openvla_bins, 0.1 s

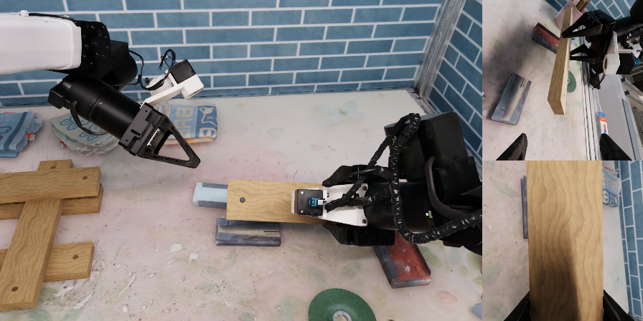R 130 64 589, -46 8 88, 4 -99 11, 58. L -72 -1 572, 84 53 11, 13 -1 -99, 67. Camera 561, 3 -75 -66

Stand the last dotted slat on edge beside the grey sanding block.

127 128 127 129 128 127 48 129 128 128 128 128 128 181
